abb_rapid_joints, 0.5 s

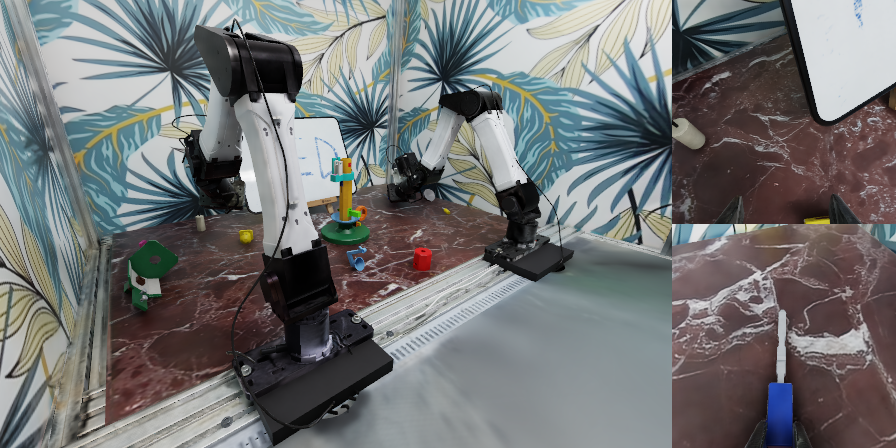R joints -2 122 54 36 17 11, 501 -367 15, 78 -31 -54, -37 -93 0, 13. L joints 4 105 58 10 25 21, 483 258 111, 73 -39 -56, -50 -86 -5, 46. Camera -301 462 349, 77 -53 -36, -57 -82 0
T_ROB_R: MoveAbsJ [-2.1,122.1,53.8,35.8,16.6,10.9], vmax, fine, tool0;
T_ROB_R: g_MoveTo 13.1;
T_ROB_L: MoveAbsJ [3.6,104.7,58.1,9.7,25.4,21.5], vmax, fine, tool0;
T_ROB_L: g_MoveTo 45.5;

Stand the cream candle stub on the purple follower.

T_ROB_R: g_MoveTo 0.0;
T_ROB_L: MoveAbsJ [9.2,124.7,73.0,21.6,21.2,12.1], vmax, fine, tool0;
T_ROB_L: g_MoveTo 45.6;
